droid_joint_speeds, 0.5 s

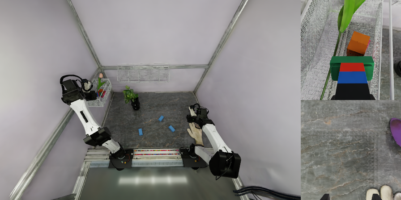R joints -7 60 41 -33 -8 -10, 287 -319 140, 62 6 -78, 9 -100 0, 47. L joints 36 95 126 -77 19 19, 347 490 398, 72 11 -68, 16 -99 1, 30. Camera -117 55 900, 63 0 -78, -1 -100 0

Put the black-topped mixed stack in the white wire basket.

[0.00, 0.00, 0.00, 0.00, 0.00, 0.00, 0.49, 0.00, 0.00, 0.01, -0.01, 0.00, 0.00, 0.82]
